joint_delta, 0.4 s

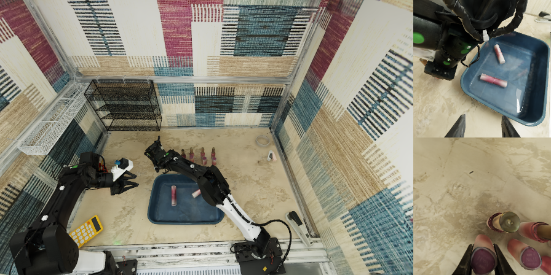R joints 46 146 131 -40 18 25, 476 101 61, 58 17 -79, 26 -97 -2, 24. L joints 5 84 69 -63 53 72, 293 195 202, 19 -78 -59, -96 -27 5, 42. Camera -116 -48 911, 65 -10 -75, -14 -99 2

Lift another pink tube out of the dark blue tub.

R506458484461503493512 L447434453520436417499
